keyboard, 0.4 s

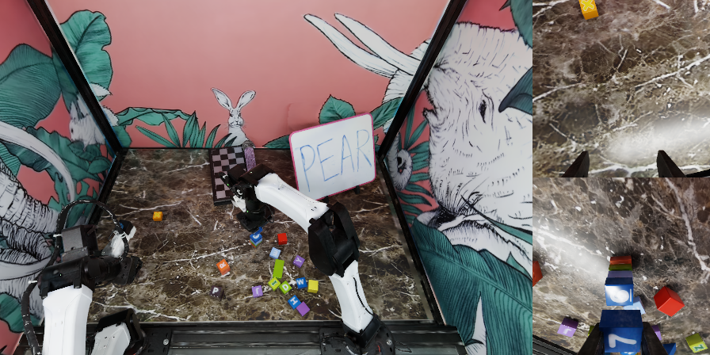R -14 798 439, 0 100 -1, 75 0 66, 28. L -359 761 304, 9 88 47, 98 1 -20, 54. Camera 910, 2 78 63, 100 -2 0

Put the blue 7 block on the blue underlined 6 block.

R> a1 f1 s1 x10
